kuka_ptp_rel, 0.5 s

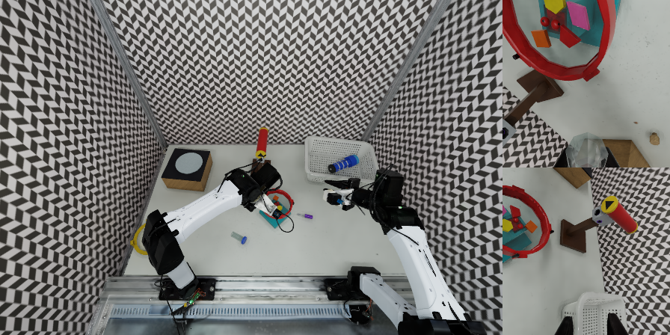R joints -3 53 52 -33 -43 -85, 278 -200 271, 64 65 -42, 61 -9 79, 27. L joints -50 94 88 -63 -19 83, 284 59 191, 45 -5 -89, -68 62 -38, 23. Camera -118 68 881, 62 0 -79, 0 -100 0

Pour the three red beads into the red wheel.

R: GRIP(27.1)
L: PTP_REL {A1 12.12, A2 1.40, A3 -0.53, A4 -9.23, A5 -2.73, A6 2.91}
L: GRIP(0.0)
